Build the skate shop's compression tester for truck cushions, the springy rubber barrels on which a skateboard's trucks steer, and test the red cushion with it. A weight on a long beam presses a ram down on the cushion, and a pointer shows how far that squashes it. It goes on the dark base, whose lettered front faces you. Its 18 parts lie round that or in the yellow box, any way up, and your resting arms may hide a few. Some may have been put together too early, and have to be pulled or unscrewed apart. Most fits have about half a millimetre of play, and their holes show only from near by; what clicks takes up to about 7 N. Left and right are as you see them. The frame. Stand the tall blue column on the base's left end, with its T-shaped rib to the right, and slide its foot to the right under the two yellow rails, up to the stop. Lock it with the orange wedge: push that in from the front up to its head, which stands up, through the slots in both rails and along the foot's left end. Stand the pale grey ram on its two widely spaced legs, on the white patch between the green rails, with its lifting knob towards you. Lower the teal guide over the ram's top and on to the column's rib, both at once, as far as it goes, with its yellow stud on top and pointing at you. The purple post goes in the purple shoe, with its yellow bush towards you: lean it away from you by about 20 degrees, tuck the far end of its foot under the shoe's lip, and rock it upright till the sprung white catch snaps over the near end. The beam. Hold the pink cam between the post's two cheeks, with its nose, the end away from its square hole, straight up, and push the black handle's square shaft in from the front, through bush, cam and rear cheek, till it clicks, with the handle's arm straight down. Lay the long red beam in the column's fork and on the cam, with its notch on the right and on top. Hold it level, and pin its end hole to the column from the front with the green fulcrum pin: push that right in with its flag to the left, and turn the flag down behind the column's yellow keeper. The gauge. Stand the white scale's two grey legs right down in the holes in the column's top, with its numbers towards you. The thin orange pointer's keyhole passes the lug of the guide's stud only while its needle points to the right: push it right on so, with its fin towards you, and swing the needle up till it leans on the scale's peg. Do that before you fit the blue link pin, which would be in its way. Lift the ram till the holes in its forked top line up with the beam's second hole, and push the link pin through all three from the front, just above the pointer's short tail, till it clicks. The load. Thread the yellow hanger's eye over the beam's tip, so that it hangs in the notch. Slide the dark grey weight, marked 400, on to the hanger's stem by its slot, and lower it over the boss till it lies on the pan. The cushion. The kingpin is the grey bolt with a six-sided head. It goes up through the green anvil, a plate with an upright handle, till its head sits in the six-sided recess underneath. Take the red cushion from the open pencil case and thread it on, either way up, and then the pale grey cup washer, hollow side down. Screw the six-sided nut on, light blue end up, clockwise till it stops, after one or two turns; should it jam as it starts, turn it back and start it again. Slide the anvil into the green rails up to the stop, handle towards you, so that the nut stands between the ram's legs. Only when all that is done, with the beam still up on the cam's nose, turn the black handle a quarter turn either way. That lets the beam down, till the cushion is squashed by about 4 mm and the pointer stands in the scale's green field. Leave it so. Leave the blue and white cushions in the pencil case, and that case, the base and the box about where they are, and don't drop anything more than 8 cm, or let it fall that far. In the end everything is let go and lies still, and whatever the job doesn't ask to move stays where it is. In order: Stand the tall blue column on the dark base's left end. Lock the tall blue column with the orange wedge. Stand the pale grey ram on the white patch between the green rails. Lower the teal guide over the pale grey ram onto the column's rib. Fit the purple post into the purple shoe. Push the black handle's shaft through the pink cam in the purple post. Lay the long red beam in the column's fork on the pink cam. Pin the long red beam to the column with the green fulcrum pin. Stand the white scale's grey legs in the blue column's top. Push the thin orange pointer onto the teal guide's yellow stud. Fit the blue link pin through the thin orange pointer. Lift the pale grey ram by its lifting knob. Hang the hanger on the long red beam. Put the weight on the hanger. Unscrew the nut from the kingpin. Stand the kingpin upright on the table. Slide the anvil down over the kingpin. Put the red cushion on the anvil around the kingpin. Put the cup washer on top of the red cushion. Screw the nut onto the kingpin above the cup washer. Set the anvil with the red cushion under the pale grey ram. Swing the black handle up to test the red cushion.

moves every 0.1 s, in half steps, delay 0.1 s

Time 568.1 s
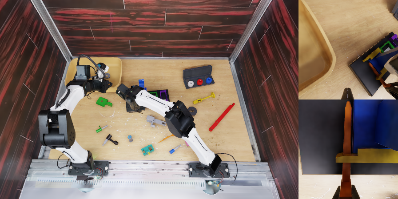C562 R478741363499598522600499508012 L445712389556567549581470449000

R498496537508502500500
R498496537508500500500
R500496538508500500500
R498496537508500500500
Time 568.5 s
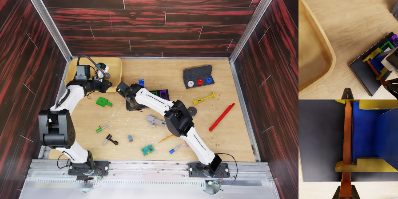C562 R478741366500598522600499508012 L445712389556567549580470449000

R498494537510502502500
R498492542514502503500
R498490540514502503500
R498488542517504504500
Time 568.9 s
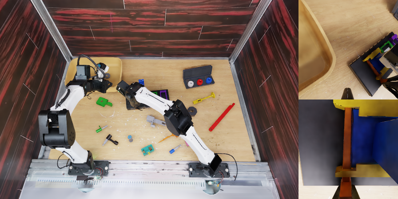C562 R478741367499598521600499508012 L445712389556567549580470449000

R497486547518504505500
R497484549520504504500
R497484549520504504500
R497484547520504504500
R497484544520504504500
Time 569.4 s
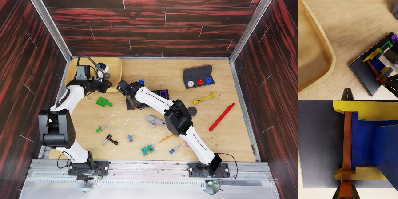C562 R478741368499598521600499508012 L445712389556567549580470449000

R497484544520504504500
R497484544520504504500
R497484544520504504500
R497484541518504502500
R497484532515504502500
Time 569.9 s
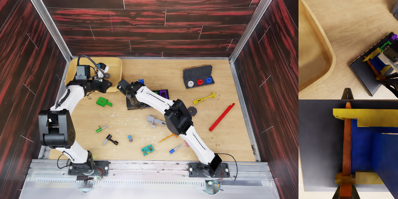C562 R478741370498597522600500507012 L445712389556567549580470449000

R497484530514504501500
R497484530514504501500
R498488524511502500500
R501490518508502500500
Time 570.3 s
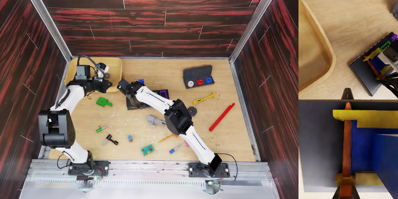C562 R478741370498597522600500507012 L445712389556567549580470449000

R501492513506502500500
R501494507503500500500
R501498501500500500500
hold
R501498501500500500515
R501498501500500500515
R502496496499500499510
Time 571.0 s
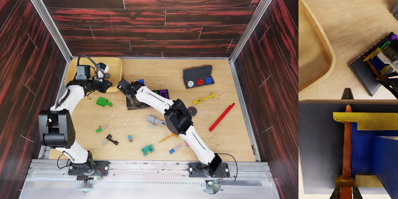C562 R478742370498597523600500507021 L445712389556567549580470449000

R501488499
R501488499
R501488499
R501488499
R501488499
R501490499
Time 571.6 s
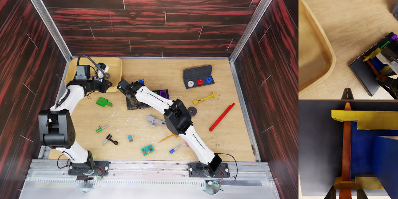C562 R478742370499597522600500507026 L445712389556567549580470449000

R500492497
R500494497
R499494499
R499492499
R499494499
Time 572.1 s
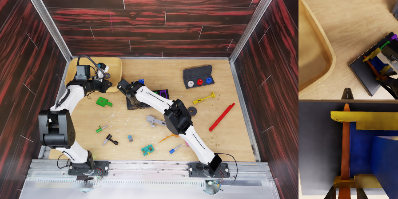C562 R478742370499597522600499507026 L445712389556567549580470449000

R499494499
R499496499
R499496499
R499496499
R499496499
R499496499
R499496499
R499496499
R499496499
R499496499
R499496499
R499496499
R499496499
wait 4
R493472493
R488448487
R481424471503498506500
R485420454
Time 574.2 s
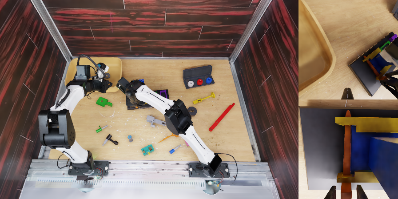C562 R478739371498597523600500507026 L445712389556567549580470449000

R491436437499498501500
R492440432499496501500
R497442432499498501500
R501440434499498501500
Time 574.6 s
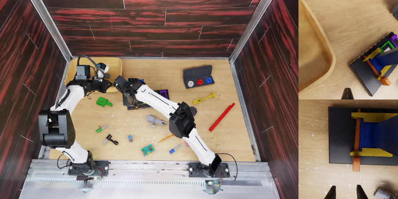C562 R474724364492596527599505509026 L445712389556567549580470449000

R503460451
R506460451497498500500
R511458449497498500500
R512448442497498500500
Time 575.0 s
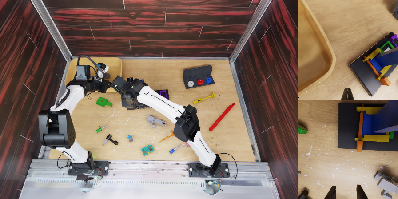C562 R474713358489595528599509511026 L445712389556567549580470449000

R508458452
R510454455499498501500 L512504486504506507534
R515450457500498503500 L524510473508512514534
R518438451501496504500 L534514460513516523523
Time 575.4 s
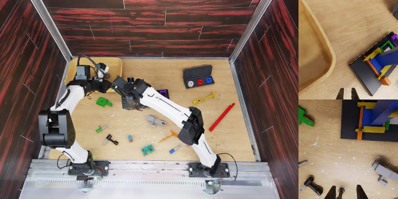C562 R475705352486595529599511512026 L445712389556567549580470449010

R513450458 L530500470513512520500
R519452458501496501500 L525488474520512522500
R524456461500496500500 L522486477523512525500
R527446459501496501500 L525496466521514529500
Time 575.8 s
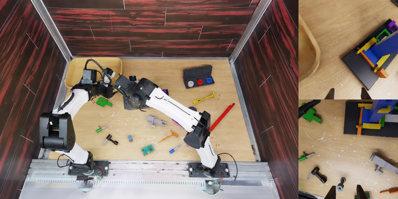C562 R478693346481593531598515514026 L451716382554571545578478441033

R521458467 L522494474519512523500
R524450467500496503500 L519494477520512525500
R531448469501496504500 L519496474522512526500
R538440465501494504500 L525498466521514529500
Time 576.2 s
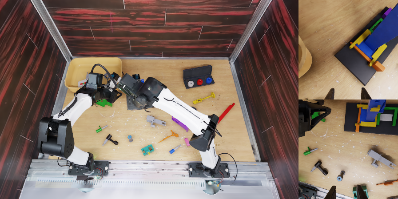C562 R482685342478592533597517516026 L456718376550574545575490434033

R530452470501494504500 L519492474519510523500
R534454472501492504500 L515492478520510522500
R538458473501490504500 L515494475520510525500
R545452469501490504500 L523498466521512529500
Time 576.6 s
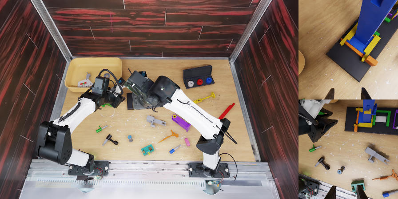C562 R488674338474589536596521518026 L460719370545577546569502428033

R534466474500490503500 L521492475519510523500
R542472475500490503500 L517494477520508522500
R545476475501490504500 L515496475520508525500
R556472473501488507500 L521498464520512528500
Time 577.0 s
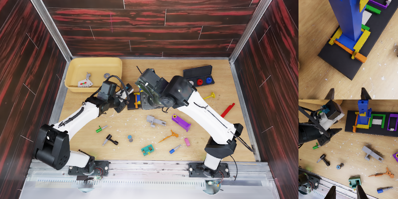C562 R496666334469587539595524522026 L465720364541578547562514423033

R538478479500490506500 L517492477519510521500
R539488475501488507500 L512494478519508521500
R544504471501486507500 L512498472520508525500
R555508465502484509500 L523498466520512528500
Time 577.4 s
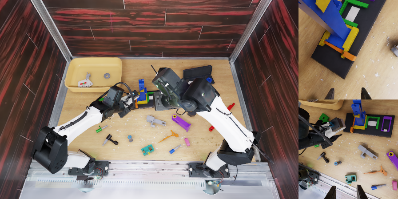C562 R506660330464584541593527525026 L470721359536580548554524419033

R532496479504486510500 L515494475519508521500
R522506474507486513500 L509494481519506521500
R517532471505484512500 L510498475519506523500
R528552463504484510500 L521498467520510528500
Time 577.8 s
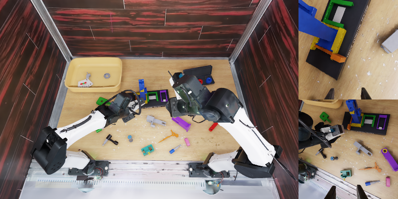C562 R517660324459581542591530529026 L475722353532580550544534417033

R514526477505488512500 L512498475517508522500
R515518505505498512500 L508502476517506525500
R518530532501510507500 L510508475517506528500
R529550541496516501500 L517512468518510532500
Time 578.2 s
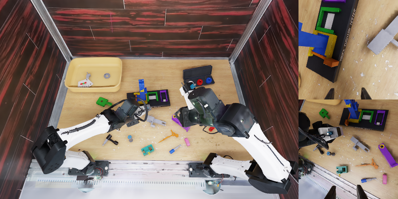C562 R525664319455578544589533532026 L479722349530579553535543417033

R536544543496518501500 L520516465517512533500
R539534548498520504500 L518512470520510533500
R543532553497522506500 L521506473521510532500
R544532554496522504500 L526502476524510529500
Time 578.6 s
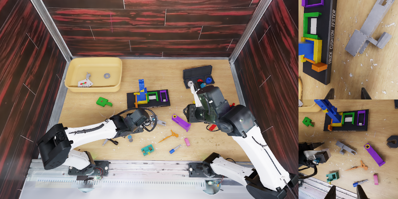C562 R537672326466579551594532513026 L485727340523580555518552417033

R544528554496522504500 L531498480526512528500
R543526553496520504500 L529498481526510528500
R549526550496520504500 L532500482526512531500
R553526549494522505500 L532502482526512531500
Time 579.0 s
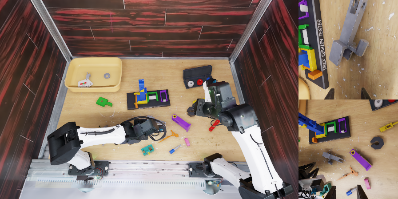C562 R548676334476580555594532495026 L491730334518578559502560420033

R550528549494522505500 L530502483524512529500
R553528546494522505500 L529504484526514531500
R556528543494522505500 L532506484526514531500
R556526541495522507500 L530506486527514529500
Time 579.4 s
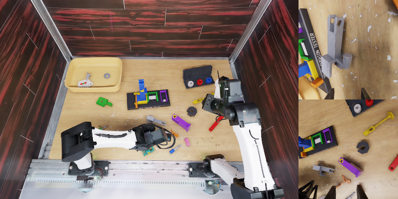C562 R559678338485581557592532479026 L497733329514576563487565425033

R559526535495522507500 L517498495522508521500
R561528531495522507500 L503488503518502513500
R558528528495520507500 L497480511514498506500
R536524524497510508500 L498480510513498505500
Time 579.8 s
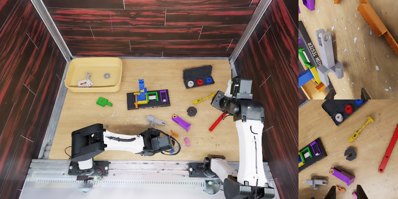C562 R573681341496581558585533460026 L501736326511573567475567430033

R526522519497508508500 L498482510510498505500
R523522517498506507500 L497484508510498505500
R525522515498506507500 L498488507508498503500
R523522514498506507500 L496494504506500503500
